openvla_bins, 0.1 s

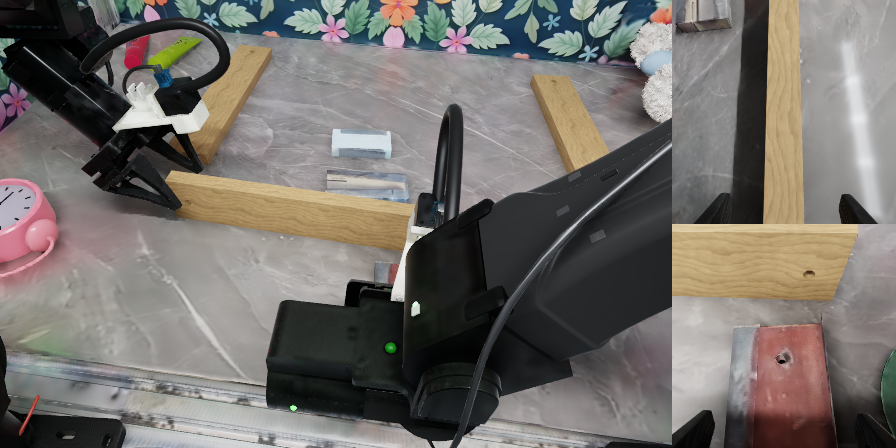R 73 85 454, 7 -6 100, 99 12 -6, 79. L -183 -50 540, 62 61 49, -19 72 -66, 63. Camera 419, 2 -68 -73

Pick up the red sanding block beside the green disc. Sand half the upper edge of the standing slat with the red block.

129 129 130 128 129 126 218 129 131 128 126 128 128 170
